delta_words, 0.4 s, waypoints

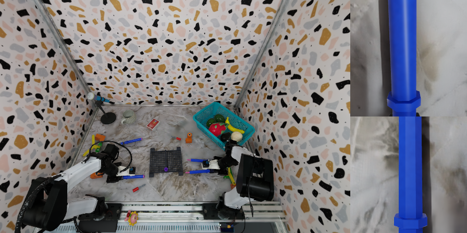R 221 869 317, -47 88 -3, -7 -1 100, 15. L -292 868 277, 23 97 -2, 6 -3 -100, 15. Camera 889, 1 76 64, 100 -1 0

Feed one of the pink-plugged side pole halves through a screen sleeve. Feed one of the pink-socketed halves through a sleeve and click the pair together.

R left 2 up 1 near 2 tipaway 0 close 15 L up 1 away 1 tipaway 0 close 15
